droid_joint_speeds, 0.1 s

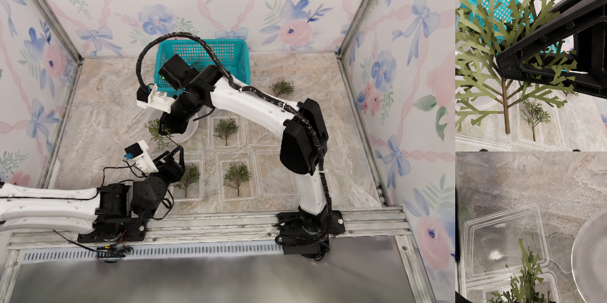R joints 52 113 107 -52 -26 -16, 244 129 199, -7 64 -77, 96 -17 -22, 18. L joints -82 50 16 10 -63 -64, 179 104 171, 94 -29 -20, -9 -74 67, 55. Camera -169 -39 838, 46 -2 -89, -4 -100 0

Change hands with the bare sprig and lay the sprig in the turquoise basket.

[-0.20, 0.11, 0.37, -0.22, 0.13, -0.38, 1.00, -0.04, 0.06, 0.43, -0.91, 0.31, -0.41, 0.50]
